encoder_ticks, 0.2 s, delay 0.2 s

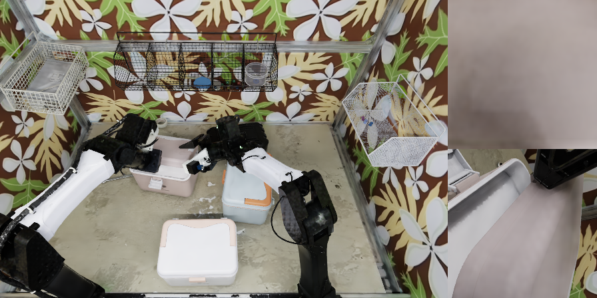R joints 28 116 90 -7 -46 -90, 414 66 193, 15 91 -39, 48 28 83, 63. L joints -23 92 86 -53 -6 -12, 378 166 207, 50 -9 -86, -19 -98 0, 35. Camera -106 -59 876, 63 0 -78, 0 -100 0
2361,3368,3067,1967,1521,1018,63,1785,3094,3021,1450,1977,1917,35

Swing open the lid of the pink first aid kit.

2362,3373,3091,1963,1526,1042,64,1772,3015,2921,1556,1951,1913,45
